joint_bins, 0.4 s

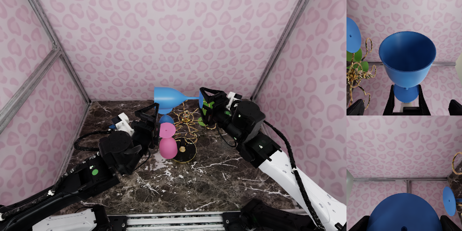R joints 31 62 65 -3 0 90, 330 -103 428, 85 52 -2, -2 -1 -100, 74. L joints -61 58 62 -4 -37 -89, 249 58 429, 90 -43 -2, 1 -2 100, 93. Camera -102 16 858, 64 -2 -77, -3 -100 0

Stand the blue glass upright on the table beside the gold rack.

128 128 128 128 128 128 168 156 159 147 139 154 128 255
